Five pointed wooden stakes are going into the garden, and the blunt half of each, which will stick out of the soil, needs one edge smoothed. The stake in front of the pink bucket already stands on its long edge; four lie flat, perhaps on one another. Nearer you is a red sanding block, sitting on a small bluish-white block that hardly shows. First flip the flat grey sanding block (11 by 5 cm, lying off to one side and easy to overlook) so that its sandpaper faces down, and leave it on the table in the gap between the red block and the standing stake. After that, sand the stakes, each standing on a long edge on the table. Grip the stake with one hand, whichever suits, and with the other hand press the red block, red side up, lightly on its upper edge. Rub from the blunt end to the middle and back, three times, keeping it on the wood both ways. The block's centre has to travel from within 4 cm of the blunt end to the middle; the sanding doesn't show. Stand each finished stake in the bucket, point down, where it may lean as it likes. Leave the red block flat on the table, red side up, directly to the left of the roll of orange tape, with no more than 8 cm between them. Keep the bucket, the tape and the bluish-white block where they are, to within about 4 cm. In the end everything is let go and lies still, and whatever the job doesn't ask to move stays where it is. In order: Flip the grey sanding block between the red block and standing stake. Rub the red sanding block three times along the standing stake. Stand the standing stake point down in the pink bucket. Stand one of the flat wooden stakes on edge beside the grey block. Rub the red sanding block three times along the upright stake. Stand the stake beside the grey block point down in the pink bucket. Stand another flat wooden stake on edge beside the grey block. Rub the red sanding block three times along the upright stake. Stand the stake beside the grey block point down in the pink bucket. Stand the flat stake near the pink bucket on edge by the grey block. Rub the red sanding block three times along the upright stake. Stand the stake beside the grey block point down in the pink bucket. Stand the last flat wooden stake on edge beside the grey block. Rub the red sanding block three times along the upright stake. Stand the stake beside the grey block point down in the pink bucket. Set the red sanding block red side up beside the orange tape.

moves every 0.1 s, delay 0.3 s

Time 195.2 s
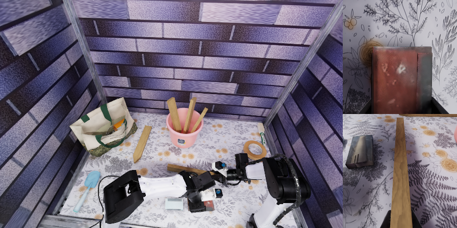C545 R551716347412543518521501598018 L535712312534594497504496400062

R501503499 L481469533503482497490
R501503499 L480471536503482497490
R501503499 L481472535504483496490
R501503499 L480474539505482496490
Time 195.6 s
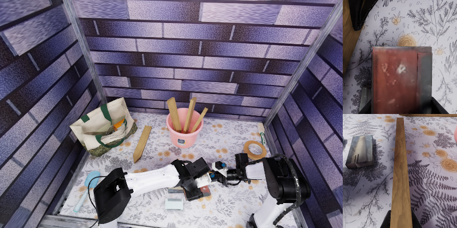C545 R551716347412543518521501598018 L530702322534594505522497402062

R501503499 L480475539505482495490
R501503499 L480477539505483495490
R501503499 L479479541506483496490
R501503499 L480481541506483496490
